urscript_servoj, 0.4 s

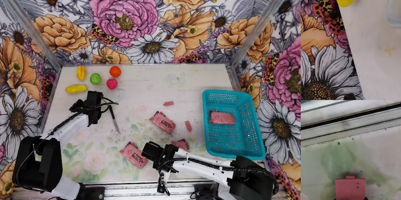R joints 63 95 53 -49 0 -104, 120 -68 26, 0 0 -100, 22 97 0, 23. L joints -10 100 58 -20 -55 35, 390 371 110, 42 76 -50, -27 -42 -86, 0. Camera 31 6 843, 48 -2 -88, -3 -100 1
servoj([1.1074, 1.6514, 0.9326, -0.8519, -0.0008, -1.8161]) # right
rq_move(192) # right
servoj([-0.1755, 1.7486, 1.0188, -0.3439, -0.9625, 0.6137]) # left
rq_move(255) # left

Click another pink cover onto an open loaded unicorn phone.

servoj([1.1057, 1.6161, 1.0534, -1.0139, -0.0053, -1.5701]) # right
rq_move(255) # right
